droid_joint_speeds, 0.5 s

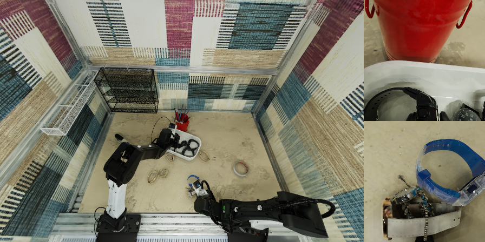R joints 79 72 16 -2 28 36, 127 -82 21, 55 36 -76, 55 -83 0, 3. L joints -29 119 64 21 2 -12, 469 41 51, 70 -43 -58, -39 -90 19, 22. Camera -60 18 894, 62 -1 -78, 0 -100 2

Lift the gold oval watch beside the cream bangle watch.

[0.00, 0.01, 0.00, 0.01, 0.00, 0.00, 1.00, 0.01, -0.07, 0.01, -0.16, 0.01, 0.00, 0.66]
